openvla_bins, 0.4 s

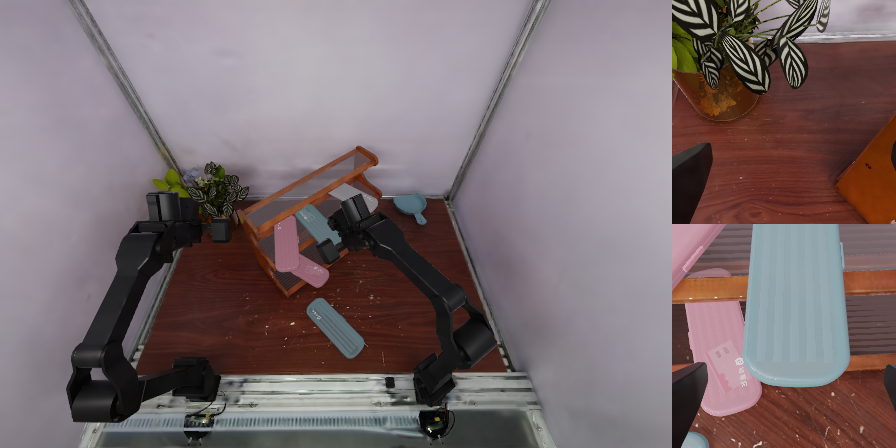R 10 47 806, -39 9 92, 79 -47 38, 85. L -362 4 755, 1 -18 98, 100 1 -1, 86. Camera 878, -1 -63 -77

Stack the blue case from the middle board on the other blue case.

111 126 164 128 128 128 252 128 128 128 128 128 128 254
